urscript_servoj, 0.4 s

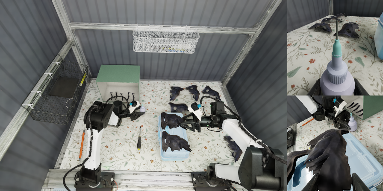R joints -6 75 44 -37 -62 -47, 263 -178 169, 25 87 -42, 87 -39 -30, 46. L joints -14 132 54 59 54 17, 423 61 35, 34 -92 -20, -94 -34 -2, 43. Camera -114 58 877, 62 -1 -78, -1 -100 1
servoj([-0.1083, 1.3065, 0.7726, -0.6471, -1.0834, -0.8136]) # right
rq_move(124) # right
servoj([-0.2371, 2.3057, 0.9439, 1.0294, 0.9490, 0.2961]) # left
rq_move(133) # left

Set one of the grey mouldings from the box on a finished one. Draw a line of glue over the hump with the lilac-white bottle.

servoj([-0.1036, 1.3070, 0.9309, -0.8245, -1.0800, -0.8078]) # right
rq_move(138) # right
servoj([-0.2376, 2.1922, 0.9280, 0.9085, 0.9482, 0.2964]) # left
rq_move(148) # left
